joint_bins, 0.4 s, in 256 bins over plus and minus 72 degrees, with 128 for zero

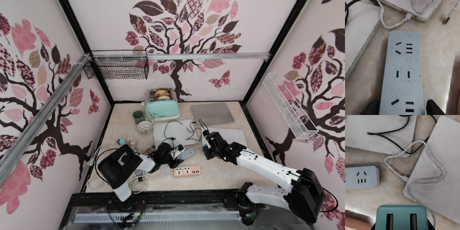R joints 39 69 43 -34 11 14, 246 -144 114, 50 17 -85, 36 -93 3, 41. L joints -42 98 27 31 17 11, 240 15 24, 34 -71 -62, -89 -45 3, 54. Camera -123 63 877, 64 -1 -77, -2 -100 -1

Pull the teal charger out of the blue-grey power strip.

99 138 143 94 117 107 0 130 114 123 115 129 130 152
